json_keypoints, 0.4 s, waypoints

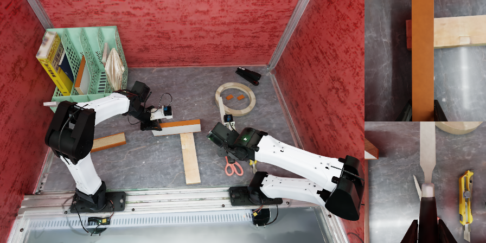R 178 -209 121, 50 -13 -86, 0 -99 15, 22. L 302 72 73, -1 -53 -85, -100 0 1, 22. Camera -164 -1 848, 53 -3 -85, -4 -100 1
{"right": {"points": [118.5, -193.0, 223.4, 178.5, -188.1, 117.5, 178.5, -229.2, 123.8]}, "left": {"points": [302.5, 136.3, 174.8, 280.9, 72.3, 73.5, 322.7, 72.5, 73.1]}}

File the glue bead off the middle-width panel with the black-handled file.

{"right": {"points": [115.6, -190.6, 222.8, 176.1, -195.4, 118.8, 176.2, -215.2, 121.6]}, "left": {"points": [302.0, 135.7, 175.0, 291.7, 71.5, 73.6, 311.7, 71.7, 73.5]}}
